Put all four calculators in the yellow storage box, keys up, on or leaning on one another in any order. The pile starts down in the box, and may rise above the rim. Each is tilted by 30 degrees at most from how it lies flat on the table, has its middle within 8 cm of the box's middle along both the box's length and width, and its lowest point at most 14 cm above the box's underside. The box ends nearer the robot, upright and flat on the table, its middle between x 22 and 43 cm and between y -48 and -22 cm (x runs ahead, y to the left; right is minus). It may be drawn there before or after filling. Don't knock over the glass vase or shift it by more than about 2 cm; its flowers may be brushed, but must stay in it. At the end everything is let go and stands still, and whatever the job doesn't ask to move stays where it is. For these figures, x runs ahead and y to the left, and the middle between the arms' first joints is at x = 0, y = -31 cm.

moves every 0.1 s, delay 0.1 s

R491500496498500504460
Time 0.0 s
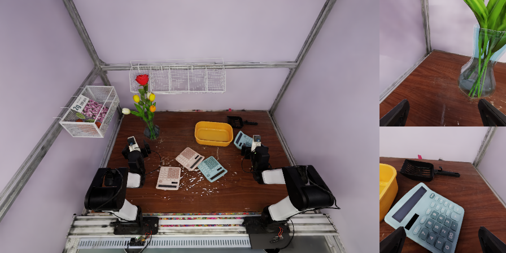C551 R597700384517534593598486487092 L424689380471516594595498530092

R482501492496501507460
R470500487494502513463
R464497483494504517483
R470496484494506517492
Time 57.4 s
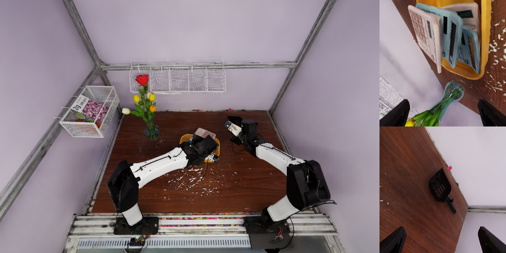C551 R576683401504554584550426545092 L507675366493570571462564434091

hold
hold
hold
hold
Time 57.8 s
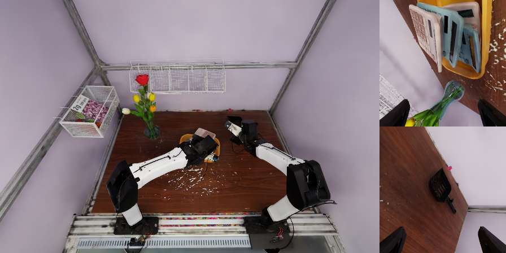C551 R576683401504554584550426545092 L507675366493570572462564434091

hold
hold
hold
hold
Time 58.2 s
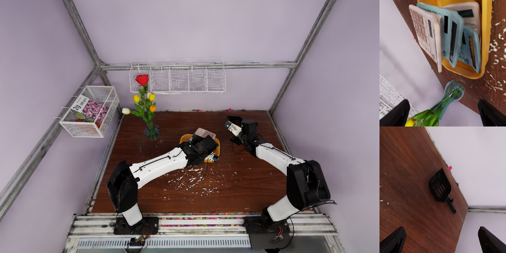C551 R576683401504554584550426545092 L507675366493570572462564434091

hold
hold
hold
hold
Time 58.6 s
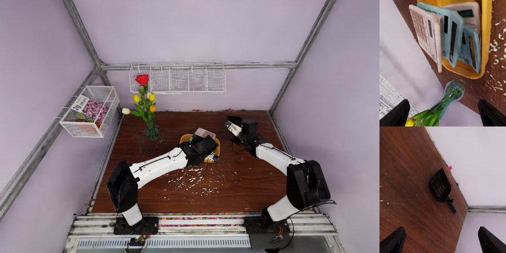C551 R576683401504554584550426545092 L507675366493570572462564434091

done
